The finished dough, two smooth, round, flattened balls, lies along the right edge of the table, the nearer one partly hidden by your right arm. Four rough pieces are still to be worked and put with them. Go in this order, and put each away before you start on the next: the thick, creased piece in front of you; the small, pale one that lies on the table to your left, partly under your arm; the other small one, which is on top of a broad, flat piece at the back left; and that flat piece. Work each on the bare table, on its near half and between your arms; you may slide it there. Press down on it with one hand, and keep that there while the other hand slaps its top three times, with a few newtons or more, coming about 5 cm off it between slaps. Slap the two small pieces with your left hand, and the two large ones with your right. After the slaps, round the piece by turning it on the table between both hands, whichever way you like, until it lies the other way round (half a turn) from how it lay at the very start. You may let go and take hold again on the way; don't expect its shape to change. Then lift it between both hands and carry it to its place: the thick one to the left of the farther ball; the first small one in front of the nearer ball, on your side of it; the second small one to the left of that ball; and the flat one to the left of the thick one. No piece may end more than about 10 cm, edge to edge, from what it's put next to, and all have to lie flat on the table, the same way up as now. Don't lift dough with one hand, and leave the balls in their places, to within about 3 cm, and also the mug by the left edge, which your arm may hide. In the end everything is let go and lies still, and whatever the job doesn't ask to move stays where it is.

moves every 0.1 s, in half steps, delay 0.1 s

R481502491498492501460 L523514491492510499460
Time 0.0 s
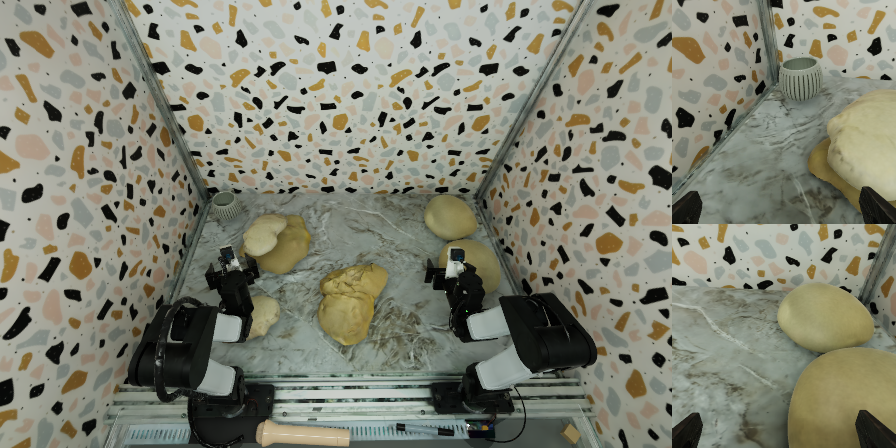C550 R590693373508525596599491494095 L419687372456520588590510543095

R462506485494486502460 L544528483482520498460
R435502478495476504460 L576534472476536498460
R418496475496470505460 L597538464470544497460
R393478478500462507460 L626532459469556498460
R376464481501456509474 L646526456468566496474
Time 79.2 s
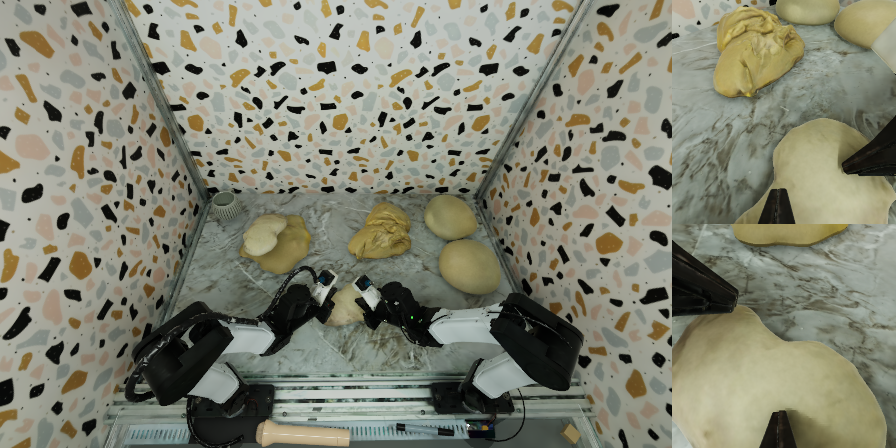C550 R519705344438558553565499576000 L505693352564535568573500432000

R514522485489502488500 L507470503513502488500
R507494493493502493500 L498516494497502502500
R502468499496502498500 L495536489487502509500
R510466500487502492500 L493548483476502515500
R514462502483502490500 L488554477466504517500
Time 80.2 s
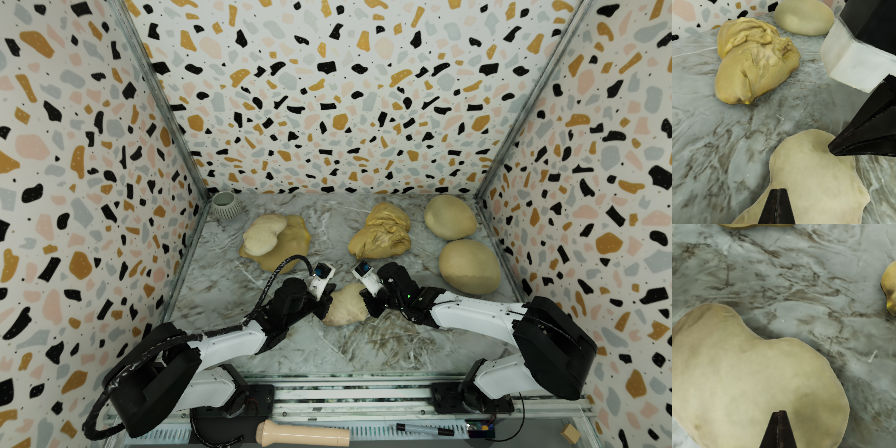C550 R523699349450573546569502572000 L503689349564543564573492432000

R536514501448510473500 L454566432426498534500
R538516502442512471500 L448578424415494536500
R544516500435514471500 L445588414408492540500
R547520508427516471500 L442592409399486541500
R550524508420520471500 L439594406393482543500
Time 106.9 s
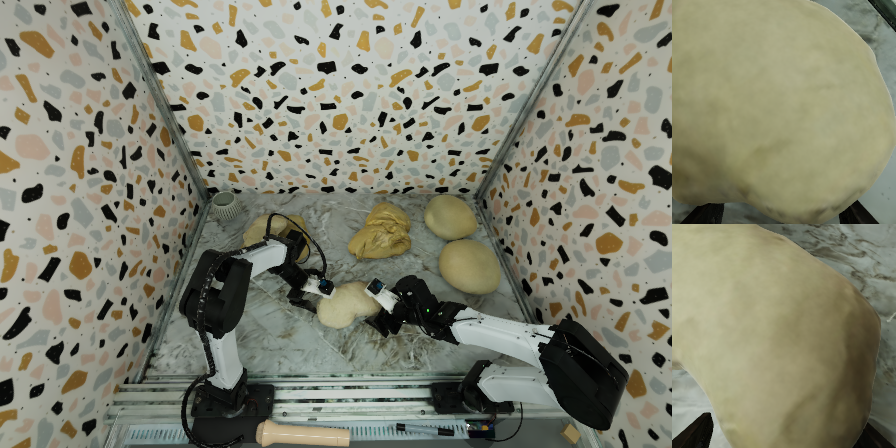C550 R531703337444573539557500582082 L494707341559576474456504410068

R543408457531446532500 L707424466477508438500
R547416459531446532500 L707418466482512437500
R548426458528448529500 L705414466484514437500
R540428466528452529500 L692412465486516439500
R535428473530456528500 L681410463487518441500
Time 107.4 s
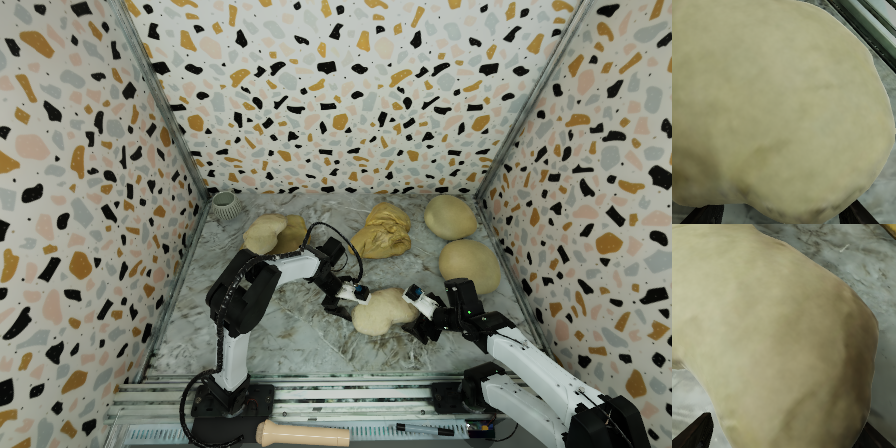C550 R559702332446575538557499582082 L523709335564570469454502411068

R528436475524460527500 L673406466489518444500
R529442479520466525500 L671402470492518444500
R533448481515470521500 L672402472493518446500
R535458477508474519500 L674404468494518447500
R545462473504478519500 L685400463497518448500
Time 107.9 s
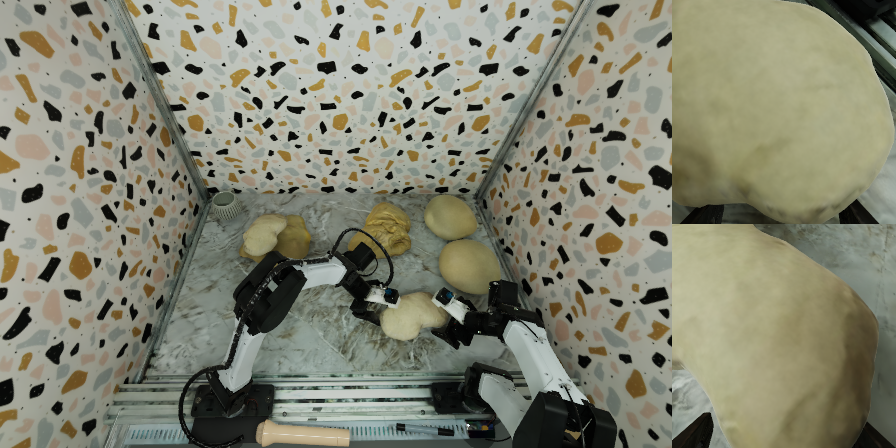C550 R579702329450579537559499581082 L543710333566566465453500412068

R552464470501484519500 L693394460497520448500
R553464471498486518500 L695394456497520448500
R549468472496490518500 L690394452498522450500
R532468469494492519500 L675390448501522450500
R518468470492494523500 L665388445501522450500
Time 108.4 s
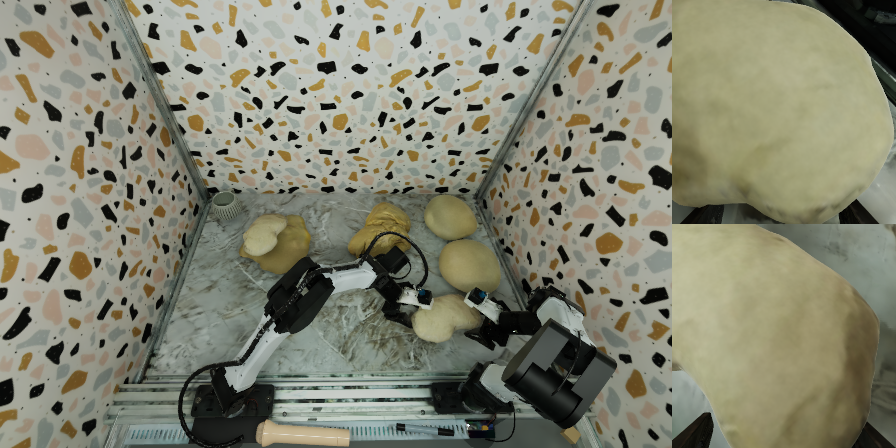C550 R602702328456583533560500580082 L566710332568563462452499412068

R496470471492494526500 L644386443502522452500
R483470473492496530500 L631384442502522452500
R465470476493496532500 L614382442504522450500
R458470479495498534500 L605378444504522448500
R444490481497498534500 L593394445506522446500
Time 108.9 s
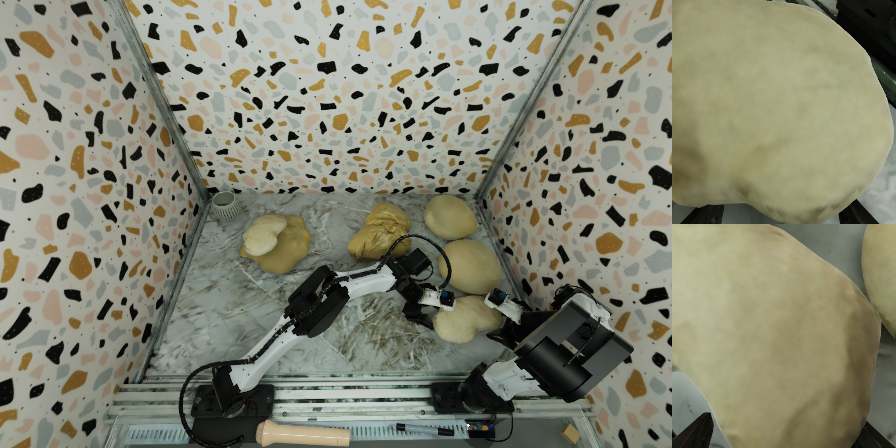C550 R616702327461587532561498579082 L580711331568562461451499413068

R434508481499498536500 L585410446506522446500
R430522482499498536500 L580424447507522445500
R429528484500498534500 L581432449507522445500
R431528483499498533500 L579436453509522447500
R434526484498498531500 L577440457507520448500
